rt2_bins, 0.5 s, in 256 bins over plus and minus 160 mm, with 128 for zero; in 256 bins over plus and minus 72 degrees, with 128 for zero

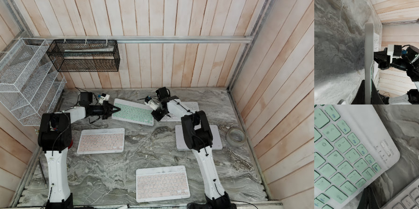R 521 -65 14, 30 36 -88, 77 -64 0, 0. L 520 148 77, 26 -90 -34, 3 -34 94, 6. Camera -119 -60 908, 63 -2 -78, -2 -100 0

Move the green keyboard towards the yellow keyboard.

0 127 129 130 128 128 128 255 128 129 129 128 128 128 255
